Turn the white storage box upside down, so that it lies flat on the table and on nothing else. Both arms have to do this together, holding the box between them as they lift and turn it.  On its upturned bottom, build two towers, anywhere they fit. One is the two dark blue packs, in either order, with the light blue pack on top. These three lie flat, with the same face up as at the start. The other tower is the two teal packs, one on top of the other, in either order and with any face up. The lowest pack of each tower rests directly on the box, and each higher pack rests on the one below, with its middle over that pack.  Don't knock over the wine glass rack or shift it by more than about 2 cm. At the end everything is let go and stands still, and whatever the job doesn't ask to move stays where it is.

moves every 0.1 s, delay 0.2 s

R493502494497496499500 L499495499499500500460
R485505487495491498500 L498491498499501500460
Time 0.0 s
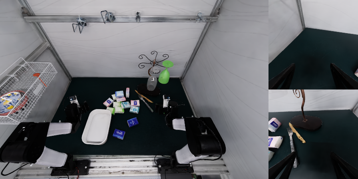C549 R553682366488548587599509508089 L393675364469535588595502533089

R474502479493485496500 L498483496497502499460
R463496474494479495500 L499476495495504499460
R466494478495481496500 L498480496495503499460
R465495476495480496500 L501486493492505498479
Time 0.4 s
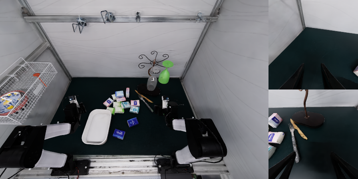C549 R548683362482553583598507517089 L393671362469537588595502532022

R464497474495480496500 L504496488487507497500
R468496478496482497500 L504499488488506498500
R465492478498481497500 L507497486487508497500
R463491477497479496500 L510500483485509495500
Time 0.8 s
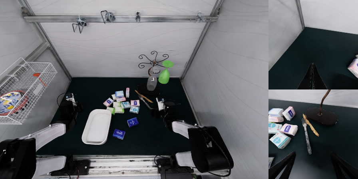C549 R538681356469557576594505534089 L393666359474543586596502528000

R468491481498482497500 L508501485486508496500
R466487482499481497500 L510500483486509494500
R464486481500480497500 L512503480483510493500
R467486484500482498500 L511502482486508494500
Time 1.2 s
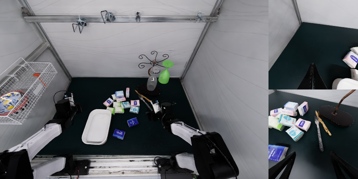C549 R529680350460561569588504548089 L395666355481554582598501522000

R465485482501480499500 L513500481486509493500
R464485481501479498500 L514502478485509491500
R468486483501482499500 L511501482487508492500
R465485482501480499500 L513501481487508491500
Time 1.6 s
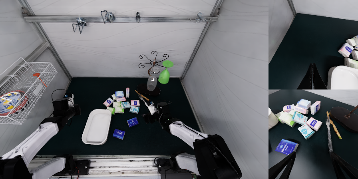C549 R519679345450563559578502563089 L398668350491567574599496515000

R463485480501479499500 L515502478486509490500
R467486483501482500500 L513501481489507491500
R465487481501481500500 L514501480488507489500
R464490478500479499500 L516503478488508488500
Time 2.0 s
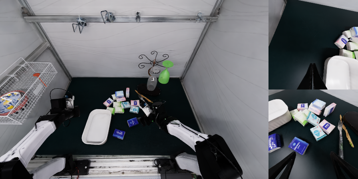C549 R509676339441564549565501576089 L401669344501576565599490511000

R468491481500482499500 L513500482490507489500
R466492480500480499500 L515502481489507488500
R465493477499479499500 L517504479488507486500
R468493480499481499500 L515503483490506488500
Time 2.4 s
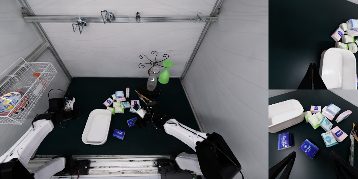C549 R500674334435565540552500585089 L404670339512582557598481508000

R466493478499480500500 L516503481489505486500
R466494477499480500500 L516503481490505485500
R469494478499481500500 L515501483491504486500
R471494480499483500500 L514501484492504487500
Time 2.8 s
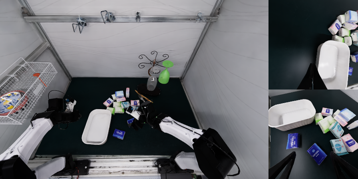C549 R490674329430566527536500593089 L407673333523585547595470507000

R475494483500485500500 L514499486493504487500
R476494484500486500500 L512499487494503488500
R480495485499487501500 L511498489495503490500
R483495487499489501500 L510497491496503491500
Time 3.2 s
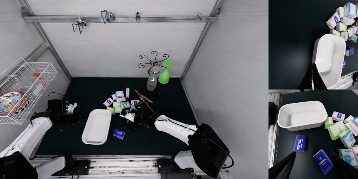C549 R482673324428567517523500597089 L410674329533586540592461509000

R487495490499491501500 L509497493497503493500
R487494491499492501500 L507497494497502493500
R487494491499493501500 L507497494498502493500
R486494491499493501500 L507497494498502493500
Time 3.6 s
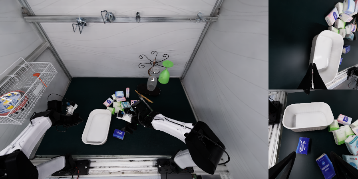C549 R479673323427568512517500599089 L411674327537585537590457509000

R486494491499493501500 L507498493497502493500
R487494492499493502500 L507498493497502494500
R490494493499494502500 L506498494497502495500
R492495494499495502500 L506497495498502495500
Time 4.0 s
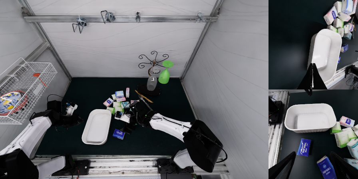C549 R476673322427568510514500599089 L412675326540584536588454509000

R493494494500496502500 L505497496499501496500
R493494494500496501500 L504497497499501496500
R493494495500496501500 L504497497499501497500
R494494496500496502500 L504497497499501497500
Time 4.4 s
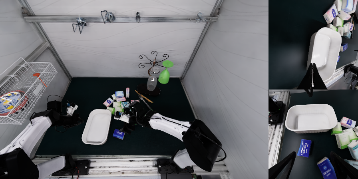C549 R476673321427568509513501599089 L412675326541584535588453509000

R494495496500497502500 L504497497499501497500
R495495496500497501500 L504497497499501497500
R495495496500497501500 L504497497499501497500
R495495496500497501500 L503497497499501497500
R495495496500497501500 L502498499
R495495496500497501500 L501498500
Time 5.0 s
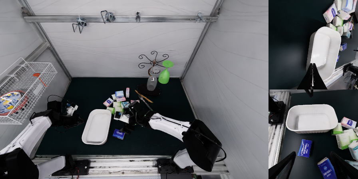C549 R476673321427568509512501599089 L413674325543584534587452509000

R495495497500497501500 L501498501
R496496498 L500498501
R498498498 L500498501
R499501497 L500498501
